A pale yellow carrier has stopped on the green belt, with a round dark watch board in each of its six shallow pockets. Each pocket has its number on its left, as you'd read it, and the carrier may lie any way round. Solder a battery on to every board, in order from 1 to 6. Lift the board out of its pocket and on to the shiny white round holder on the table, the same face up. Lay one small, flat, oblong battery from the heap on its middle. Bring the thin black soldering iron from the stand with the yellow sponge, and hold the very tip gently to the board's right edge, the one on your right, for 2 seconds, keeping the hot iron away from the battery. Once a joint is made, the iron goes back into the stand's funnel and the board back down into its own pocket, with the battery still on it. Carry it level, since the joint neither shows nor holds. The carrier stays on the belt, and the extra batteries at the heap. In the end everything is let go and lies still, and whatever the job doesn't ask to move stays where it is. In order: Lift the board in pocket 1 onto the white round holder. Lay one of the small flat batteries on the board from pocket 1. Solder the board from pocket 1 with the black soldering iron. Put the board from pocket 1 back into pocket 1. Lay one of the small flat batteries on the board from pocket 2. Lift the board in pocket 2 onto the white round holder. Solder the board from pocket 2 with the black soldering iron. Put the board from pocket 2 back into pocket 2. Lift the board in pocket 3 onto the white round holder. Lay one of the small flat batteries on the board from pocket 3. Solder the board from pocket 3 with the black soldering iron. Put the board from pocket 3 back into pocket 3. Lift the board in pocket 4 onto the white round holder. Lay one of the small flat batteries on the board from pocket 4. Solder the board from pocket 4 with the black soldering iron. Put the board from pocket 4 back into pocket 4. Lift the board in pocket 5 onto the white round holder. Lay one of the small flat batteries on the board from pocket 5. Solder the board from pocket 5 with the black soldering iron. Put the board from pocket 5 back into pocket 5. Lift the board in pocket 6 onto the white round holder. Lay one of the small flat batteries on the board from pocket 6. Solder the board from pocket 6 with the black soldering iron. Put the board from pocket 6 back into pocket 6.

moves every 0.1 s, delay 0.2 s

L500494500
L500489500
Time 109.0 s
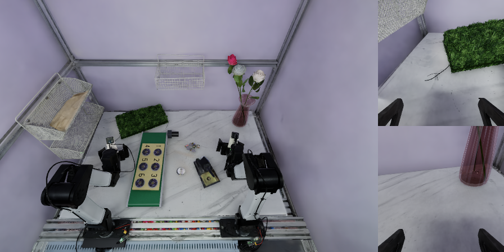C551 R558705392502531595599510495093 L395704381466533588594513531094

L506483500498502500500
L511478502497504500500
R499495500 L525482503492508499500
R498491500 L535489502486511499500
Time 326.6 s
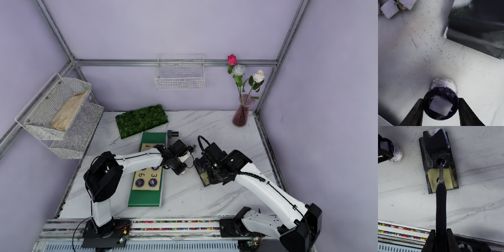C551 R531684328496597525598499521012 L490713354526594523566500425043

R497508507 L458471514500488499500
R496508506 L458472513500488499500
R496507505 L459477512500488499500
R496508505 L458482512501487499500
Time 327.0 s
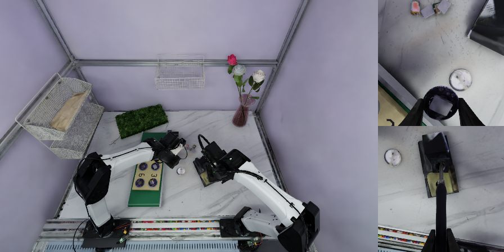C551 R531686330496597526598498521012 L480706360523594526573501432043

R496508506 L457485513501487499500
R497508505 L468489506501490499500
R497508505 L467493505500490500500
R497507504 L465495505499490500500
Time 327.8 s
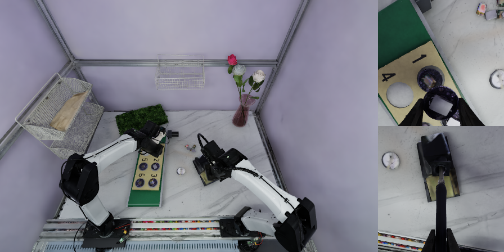C551 R530689333496597526598498521012 L457700371516594531588501452043

R497507505 L468495504500491499500
R497509507 L466498506500490500500
R497509508 L471501505500491500500
R497508506 L481501502501494500500
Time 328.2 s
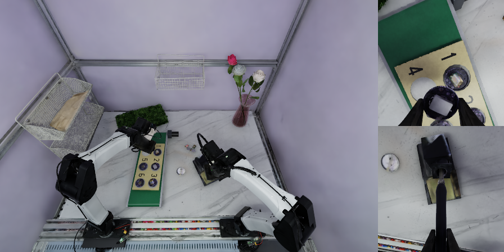C551 R529691334496597526598499521012 L446700376513594533593500462043

R497507506 L488509499500496500500
R497506505 L494516497
R497506505 L495520498
R497506505 L496519500
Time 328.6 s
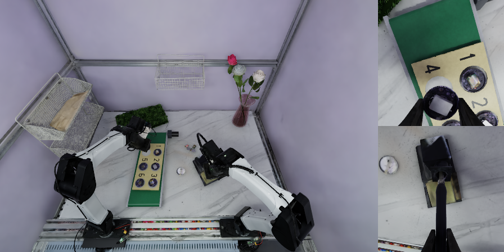C551 R529693336496597526598499521012 L441701377511594533595500468043

R497506505 L497517501500499500500
R498507505 L499515501
R498507505 L499514500
R498507504 L498514498
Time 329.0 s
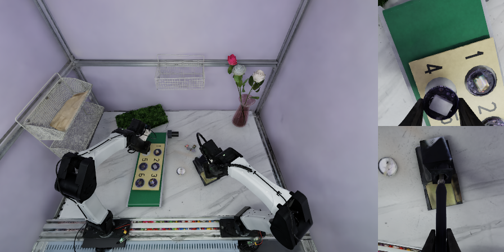C551 R529694337496597526598499521012 L440705377511594532595500468043

R499508503 L498513498499499500500
R500510502 L498511498
R500508501 L498509498
R500506500 L498506498
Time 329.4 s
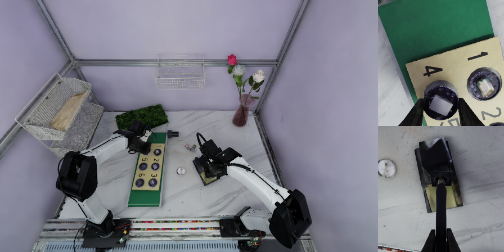C551 R529695338496596526598499521012 L440708377510594532595500468043

R500504499 L498505498
R500503499 L498506497
R500503499 L498506497
R500503499 L498504498
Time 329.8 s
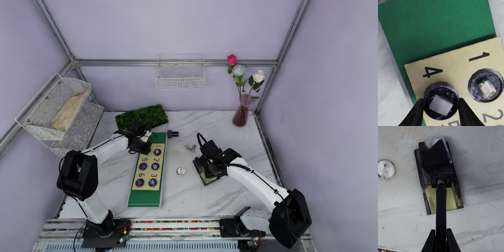C551 R529696339495596527598499521012 L440709377510594532595500469043

R500503498
R500502498
R500502498
R500502498
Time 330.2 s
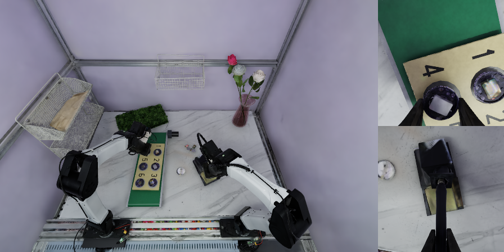C551 R529697339495596527598499521012 L439710377510594531595500469043

R500502498
R500501498
R500501498
R500501498
R501501498
R501501498
R501501498
R501501498499500499529 L500501499499500500500
R501501499499500499529 L500503499
R501501499499500500523 L500504498498500501500
R500498501 L500506498
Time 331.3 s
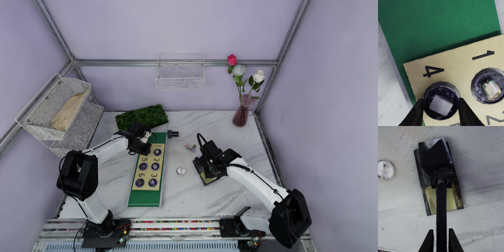C551 R529697339495596526598499521029 L439710377510594531595500469043

R499497502 L500506498
R499497502 L500505498
R499490502 L500505498498500501515
R499483502502500501500 L500505498498500501515
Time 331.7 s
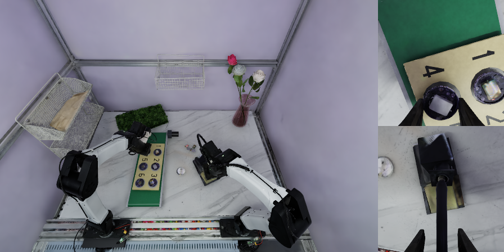C551 R529698338495597525598499521040 L439710377510594531595500469043

R498469503503500501500 L500506498498500501511
R497455506504499502500 L500505498
R498458505504499502500 L500502499
R496465510502497501500
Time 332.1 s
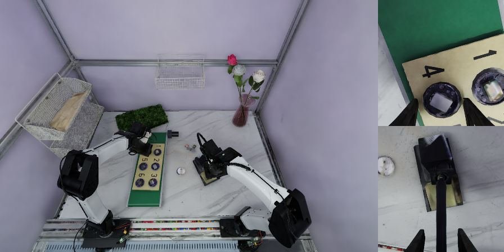C551 R529694338495597525598499521040 L439711377510595530595500469057

R494473513500494499500
R487485524500491499500 L500491500501500500500
R482497533501488500500 L500481501503500499500
R483505530501488500500 L500477502504500499500
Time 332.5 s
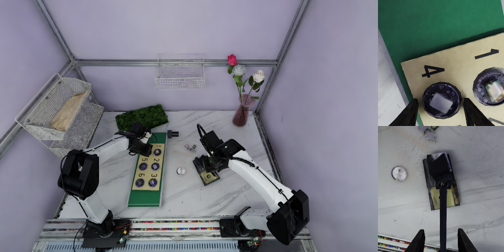C551 R527683342493596527597500524040 L439712376510595530595500469057

R480508534502488501500 L501466503506500498500
R476506539505487503500 L502456503508501498500
R473507545506486504500 L502448504509501497500
R477504538506488504500 L502454504509501497500
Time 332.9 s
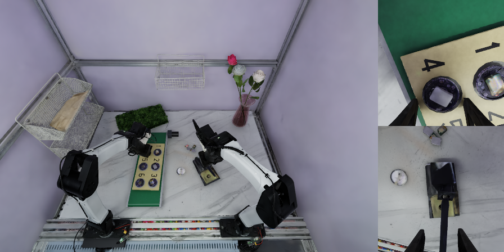C551 R523687349494597522594498534040 L439710375509596528595500469057

R476505538506488504492 L501466496507501498500
R475505540506487504492 L501478487504502499500
R473508545506486504500 L501483480503503499500
R477506538505489504500 L502487481503503499500
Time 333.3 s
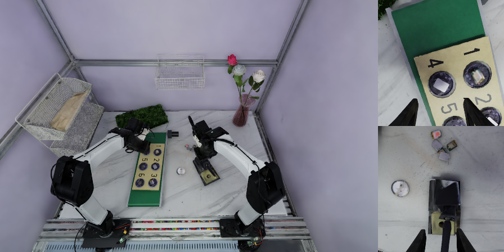C551 R518692359491597522590498544035 L439700375511594534595500469057

R478507537505489503500 L502490477503504499500
R476507538505488503500 L502491474503504499500
R473511544505487504500 L503493469503505499500
R478509536505489503500 L504491477504504499500
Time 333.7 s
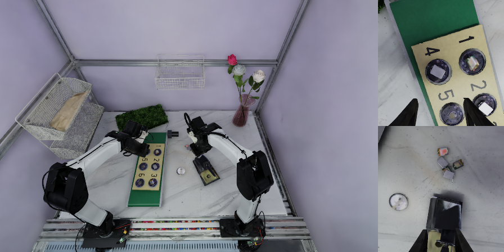C551 R513697369488597521584499553033 L438699368511594533595500468057

R479511535504489503500 L503492481504503499500
R478511536504488503500 L502495483504503499500
R474513542504487504500 L501497480503503499500
R481511532503490503500 L502495486504502499500
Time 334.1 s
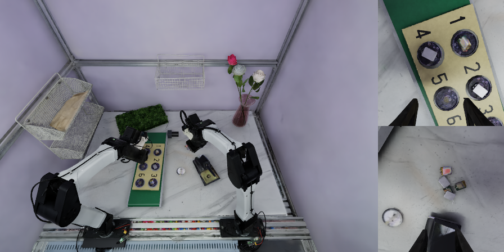C551 R507703378485597520578499562033 L439699360513594533593500464057

R482513529503490503500 L503500493503502499500
R482512527503490502500 L503507497
R481512530503490503500 L503512498
R486510521502492502500 L503507501503501499500
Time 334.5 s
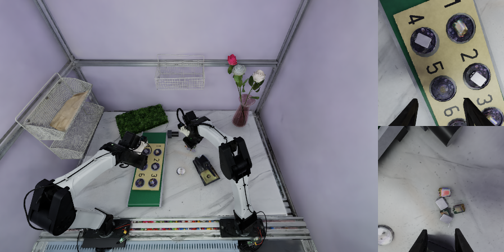C551 R502708387483597519572499569033 L438701355513594532593500462057

R491512513501494502500 L504503505503501499500
R493512509501496502500 L504501507503501499500
R493512510501497502500 L504504506
R492513511501498502500 L503504505
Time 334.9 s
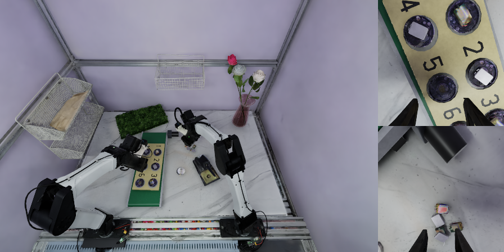C551 R500713392481597518567499574033 L438705353512595530593500462057

R493512511501498502500 L503504504
R493507511502498503500 L503502504
R493505510503499503500 L503501504502501499500
R493505510503499503500 L503501504
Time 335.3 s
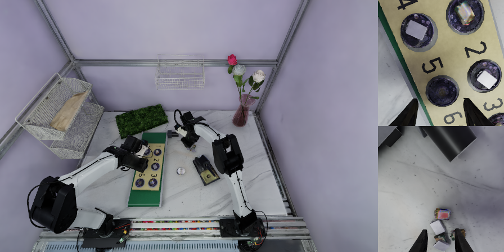C551 R499717392482597516566500575033 L438707353512595530593500462057

R494508508502499503500 L503502504501501500500
R495510506 L503501504
R496510504 L503500504
R497510503 L503497504
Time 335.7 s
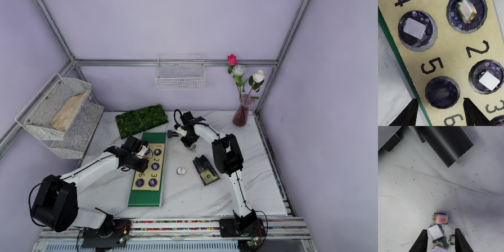C551 R498717394481596518566499575033 L438708353512595529593500462057

R497509502 L503496504
R497509502 L503497504
R498509502 L503497504
R498508501 L503497504
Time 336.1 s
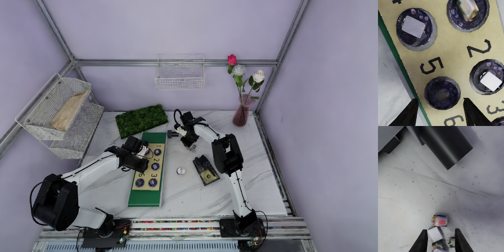C551 R498718394480596519566499575033 L438709353511595528592500462057

R499504501 L502497502
L501498501
hold
hold
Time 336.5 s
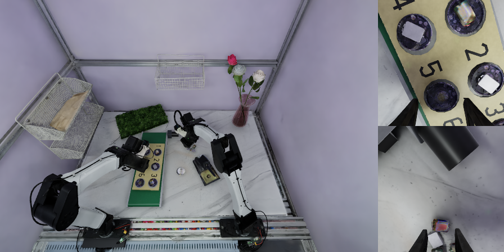C551 R498720395479596518565500576033 L439708354512595530592500462057

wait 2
R500502500 L500501500
R499504500 L499503500
R499507499 L499505500
R499510498 L499507500
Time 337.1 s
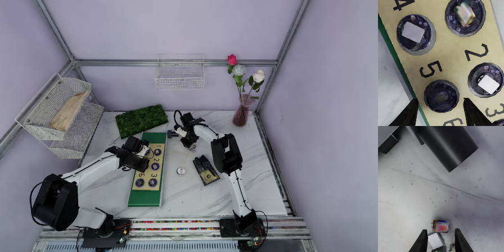C551 R498720395479596518565500576033 L439709354512595530592500462057

R499510498 L499506502
R498509498 L499506502
R497507499 L499506502
R497506499 L499505502
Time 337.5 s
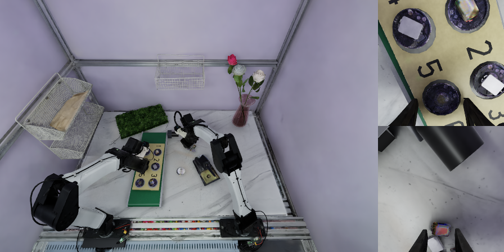C551 R498722395479596518565500576033 L439710354512595530592500462057

R498504499 L499504502
R499503499 L499502502
R499502498 L499503501
R499502498 L499503501
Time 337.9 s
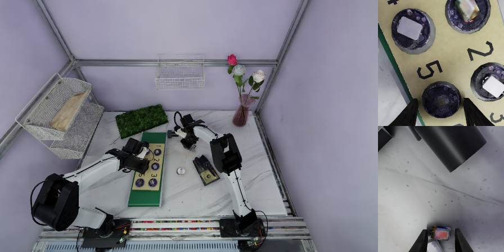C551 R497723395479596519565500576033 L439711354513594531592500462057

R499502498 L499503501
R500502499 L499503500
R500502499 L499503500
L500502500
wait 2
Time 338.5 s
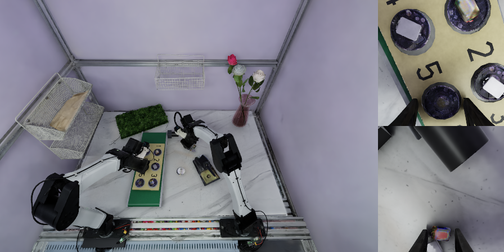C551 R498724395479596518565500576033 L439712354512594531592501461057

hold
hold
R499500500500500499483 L500501500
R499500500500500499483
R499499500500500499491 L500501500499499500480
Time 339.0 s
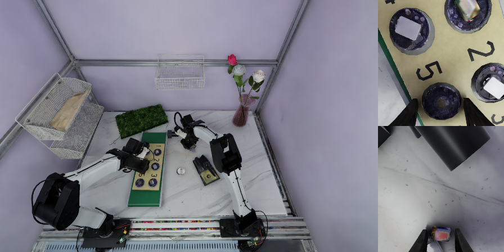C551 R498724395479596518565500576029 L439712354512594531592501461057

R500499500500500500494 L499501500499499500480
R500499500500500500494 L499501500499499500488
R499499500500500500494 L498500499499499500494
R500499500500500500504 L498500499499499500494
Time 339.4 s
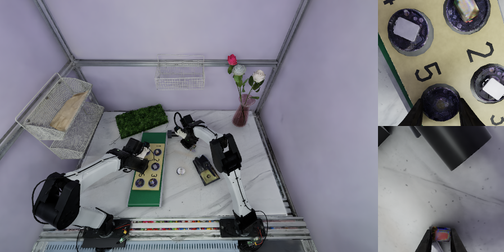C551 R498724395479596518566500576023 L439712354513594531592500461043

L498500500499499500494
L498500499499499501504
L499500500
R499495500
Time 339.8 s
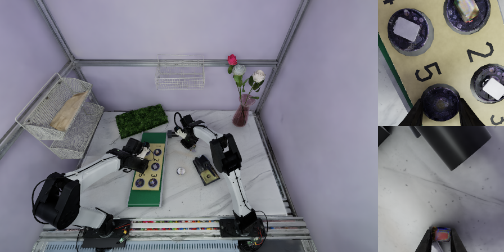C551 R498724395479596518566500575023 L439712354513594530592500461043

R499492500
R499483501501500501500 L499493500501500500500
R500474502502500501500 L499486500
R500469503503500502500 L501472500502500500500
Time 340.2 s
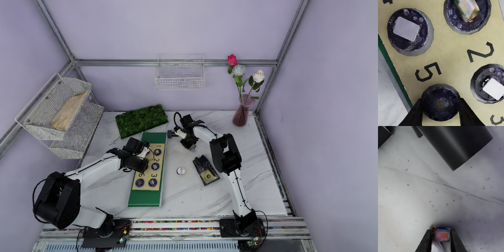C551 R497724394479596518565500576022 L439712354513595530592499461043

R500465504504500502500 L504457501503501499500
R500468504504500502500 L506460502505502498500
R500468504505500502500 L516465500504505497500
R500468504505500503500 L525476496502509498500
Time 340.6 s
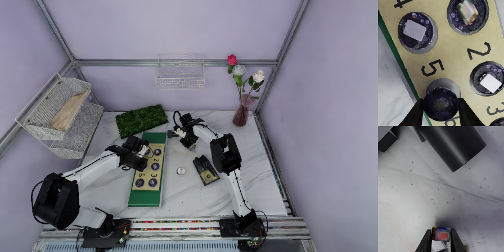C551 R497721394480596517565500576022 L438706355511595529592501462043

R500469504505500503500 L539485495501513498500
R499470505505500503500 L547491497501516498500
R499470505506500503500 L545498498501515498500
R499471505506500503500 L545499499501515498500
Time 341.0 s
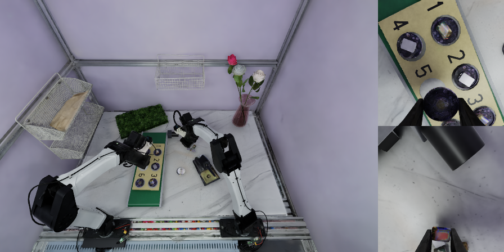C551 R497720394480597516565501576022 L445700354514594530589501454043

R499472505506500503500 L548497501502516497500
R499473505506500503500 L554495503503518496500
R500477504505500502500 L543494503504514496500
R500485503503500501500 L543496502504515495500
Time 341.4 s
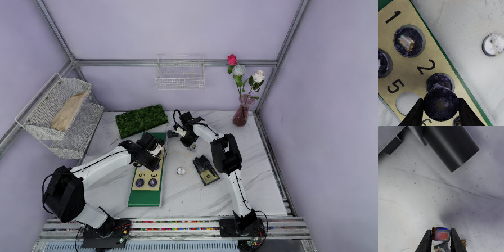C551 R497718394479596518565500576022 L458703353516596525582501442043

R501496501 L546497502504516495500
R501504501 L555498503504518495500
R501505500 L545496503504515495500
R501504500 L543499502503514494500
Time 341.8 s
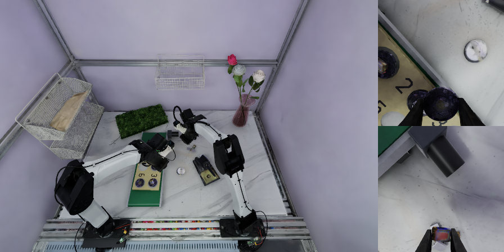C551 R497712395477595522565498576022 L468705353518596523574502433043

R501504501 L544502501503515494500
R501504501 L543502502503514494500
R500504501 L543509499502515494500
R501505500 L537511499502513494500
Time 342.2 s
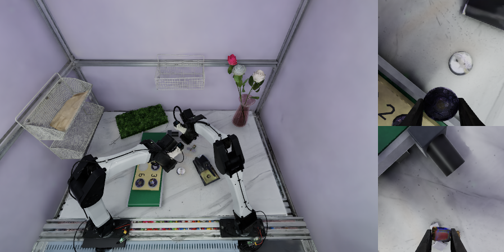C551 R497711395478595522565498576022 L478708353521596521566502425043

R501505500 L533509501502511494500
R501506500 L527509501502509494500
R501505500 L523506501503507494500
R500505499 L520505501503506494500
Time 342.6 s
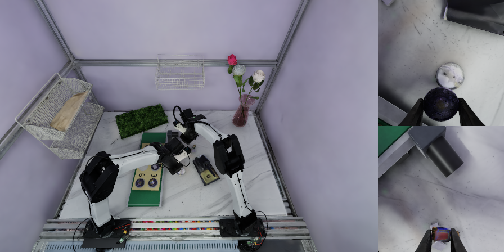C551 R497711395478595522565498576022 L485714353522596517559501419043

R500503500 L518506499503505494500
L515508497502505495500
L512508495501505496500
L511509494500505497500
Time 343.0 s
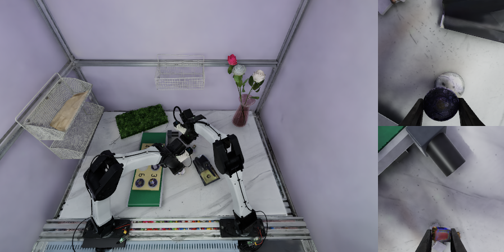C551 R497712395478595521565498576022 L487717354524595519558502418043

L511509494500505497500
L510510494500504497500
L510508493500504497500
L510505493500504497500
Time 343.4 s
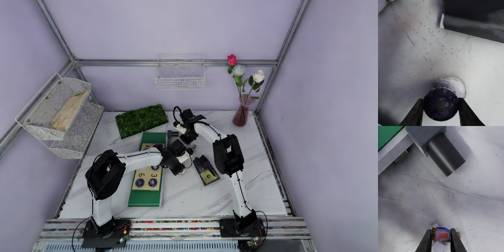C551 R497712395478595521565498576022 L488719355524595519557502418043

L510502494500504497500
L510501494500504497500
L510501494500504497500
L510500494500504497500
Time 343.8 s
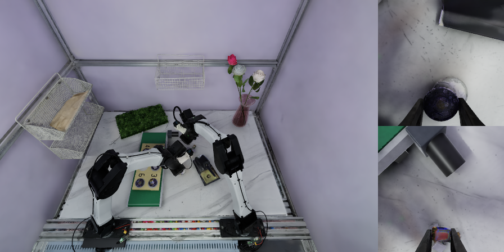C551 R497712395478595521565498576022 L488721355524595519557502418043

L508500494500504497500
L505501496500503498500
L502500498
hold
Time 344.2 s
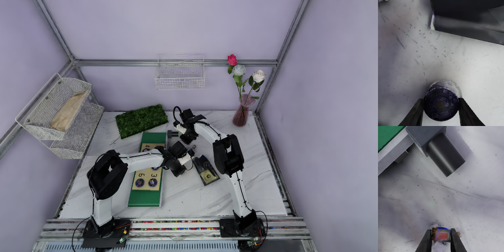C551 R497712395478595521565498576022 L490721353526595518555501417043

L501498500
hold
hold
hold
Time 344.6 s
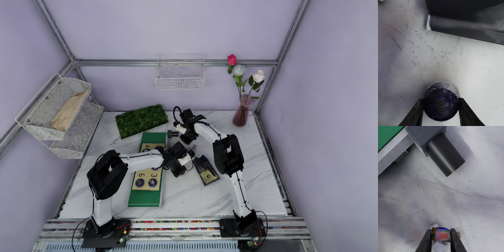C551 R497712395478595521565498576022 L490721353527595518554500416043

L499500500
L499501500
L499502500499500501500
L499502500
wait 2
L500502500499500501515
L500502500499500501515
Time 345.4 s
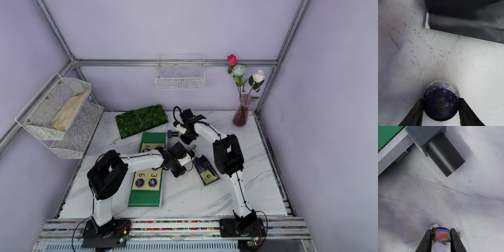C551 R497712395478595521565498576022 L490722353527595518554500416043

L500501500499500500511
hold
hold
hold
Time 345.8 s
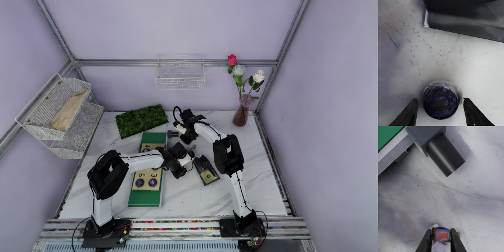C551 R497712395478595521565498576022 L490722352527595517554500416057

hold
hold
L500499502
L500499502
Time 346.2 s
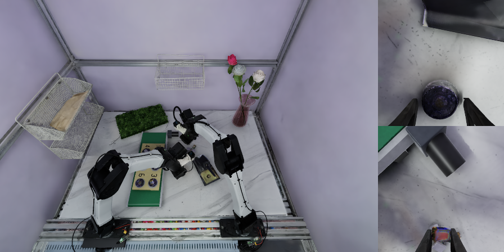C551 R497712395478595521565498576022 L490722352527595516554500416057

L501492501501499500500
L501484501502500499500
L499470501503499498500
L497457501503498497500
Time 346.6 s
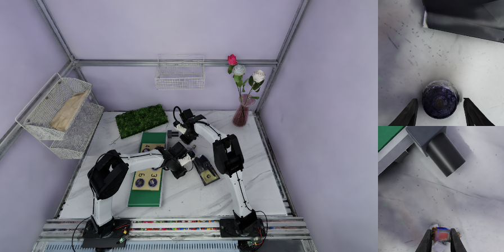C551 R497712395478595521565498576022 L490722352527595516554500416057

L497458501504498497500
L489457498505496495500
L479464492505494495500
R499496497501499501500 L466470485505491495500
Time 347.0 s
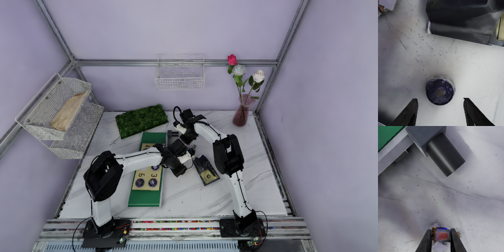C551 R497712395478595521565498576022 L490714353528594518554500416057

R498492494 L458474482505489494500
R498489492502498501500 L460478485506488494500
R497485484503495502500 L461482488507487493500
R495480475504492502500 L462487489508487492500
